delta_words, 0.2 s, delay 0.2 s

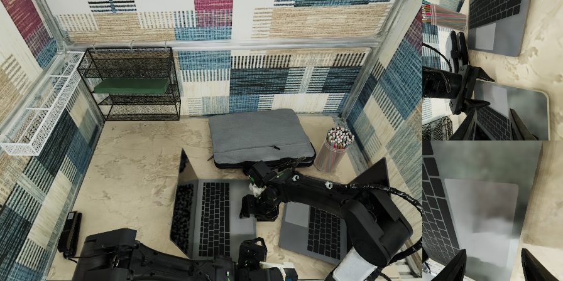R 113 839 357, -34 94 -3, 94 34 -2, 61. L 119 760 232, 42 59 69, -9 78 -61, 40. Camera 876, -2 77 64, 100 3 0

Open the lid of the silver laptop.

R right 14 up 106 away 6 tipaway 1 ccw 1 tipleft 1 close 1 L right 0 tipaway 0 open 1
